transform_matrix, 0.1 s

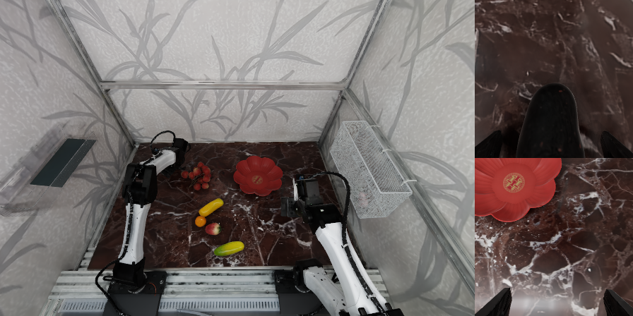R 236 -287 178, 56 -1 -83, -1 -100 0, 85. L 545 314 24, 35 54 -76, 90 -42 11, 89. Camera -128 -59 888, 65 -1 -76, 0 -100 1
right matrix: 0.829 -0.008 0.560 0.236 -0.004 -1.000 -0.008 -0.287 0.560 0.004 -0.829 0.178; gripper: 0.085
left matrix: 0.266 0.899 0.347 0.545 0.724 -0.424 0.544 0.314 0.637 0.106 -0.764 0.024; gripper: 0.089

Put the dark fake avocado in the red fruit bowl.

right matrix: 0.829 -0.007 0.559 0.236 -0.003 -1.000 -0.008 -0.287 0.559 0.005 -0.829 0.178; gripper: 0.084
left matrix: 0.264 0.898 0.351 0.545 0.725 -0.425 0.542 0.312 0.636 0.111 -0.764 0.025
